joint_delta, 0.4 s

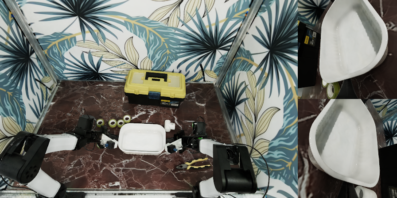R joints -2 84 27 -2 -54 -108, 270 -177 58, 31 80 -52, 72 16 68, 0. L joints -18 92 32 13 44 90, 285 86 61, 24 -82 -52, -70 22 -68, 0. Camera -115 -58 883, 62 -2 -78, 0 -100 3

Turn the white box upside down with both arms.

R516490525454431497500 L483486517491555489500
